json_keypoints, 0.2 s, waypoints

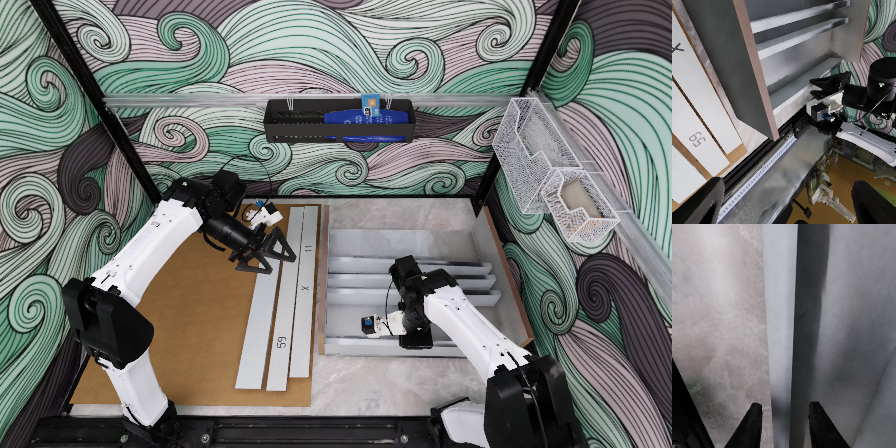R 194 -238 97, 2 0 -100, 100 -2 2, 34. L 294 58 266, -18 -73 -66, -19 -64 75, 93. Camera -127 -75 895, 65 1 -76, 0 -100 -1
{"right": {"points": [191.0, -237.8, 216.9, 167.0, -237.7, 96.3, 220.5, -238.7, 97.6]}, "left": {"points": [315.9, 144.9, 345.1, 283.5, 22.0, 307.7, 304.5, 93.7, 223.4]}}

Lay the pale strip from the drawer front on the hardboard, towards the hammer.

{"right": {"points": [186.5, -239.9, 226.9, 177.8, -240.0, 106.8, 197.8, -240.4, 107.0]}, "left": {"points": [315.9, 144.9, 345.2, 283.3, 21.7, 308.1, 304.4, 93.7, 223.3]}}
